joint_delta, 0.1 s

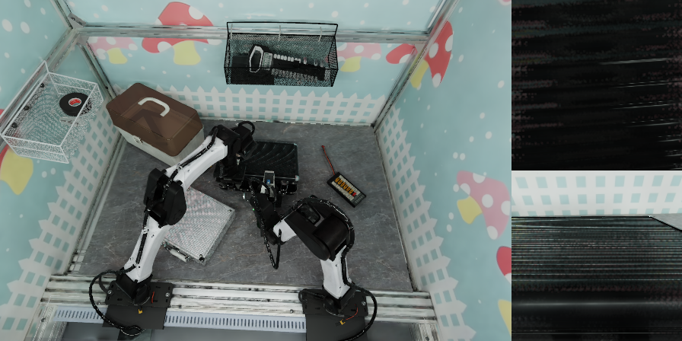R joints 45 115 39 53 45 17, 389 -92 65, 96 -5 -26, -5 -100 1, 29. L joints -34 137 129 -86 6 -27, 362 42 85, -11 -4 -99, -10 -99 5, 41. Camera -108 -49 945, 53 1 -85, 4 -100 2

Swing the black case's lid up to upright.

R500500500500500500499 L492428427555468481500
